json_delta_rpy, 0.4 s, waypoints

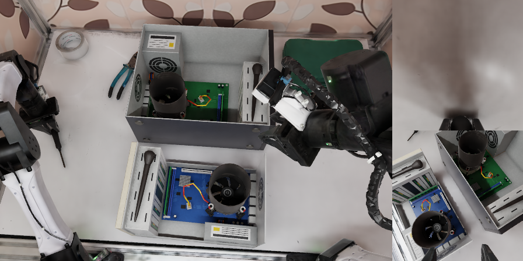R 224 -118 358, 36 54 -76, 82 -57 -2, 40. L 379 451 18, -26 -10 -96, 38 -93 -1, 18. Camera -3 1 857, 41 2 -91, 0 -100 -2

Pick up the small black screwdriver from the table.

{"right": {"position": {"x": -0.2, "y": -0.1, "z": -0.2}, "rotation": {"roll": 0.0, "pitch": 0.1, "yaw": 0.0}, "grip": 0.42}, "left": {"position": {"x": -17.1, "y": -31.8, "z": 130.5}, "rotation": {"roll": 9.8, "pitch": -27.8, "yaw": -7.5}, "grip": 0.00}}
